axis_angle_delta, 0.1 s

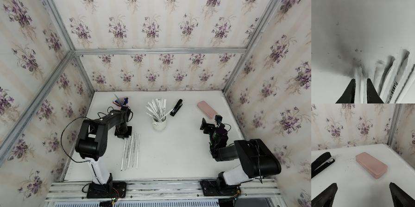R 364 -314 118, 98 -13 -17, -14 -99 -4, 84. L 302 245 20, -5 0 -100, -1 -100 0, 17. Camera -126 51 877, 65 -1 -76, -2 -100 0

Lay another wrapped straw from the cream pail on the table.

right position: 0.0 0.0 0.0
left position: 0.0 0.0 0.2; rotation: 0.97 0.23 -0.06 0.3; gripper: 1.7
